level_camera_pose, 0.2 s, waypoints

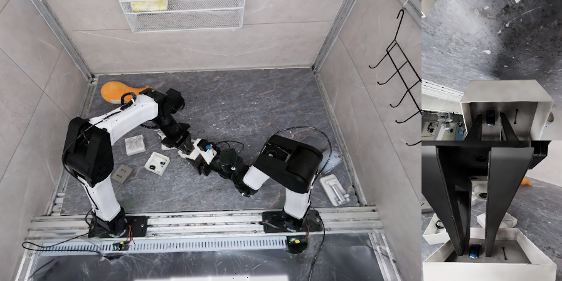R -79 750 367, -81 22 55, 56 0 83, 69. L -101 727 367, 43 84 -31, 57 1 82, 20. Camera 829, -2 87 49, 100 2 0
R480688342419522555556500583069 L475682342543584469557501582020

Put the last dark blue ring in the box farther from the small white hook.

R480687342419522555556500583064 L475682342543585468558502582014
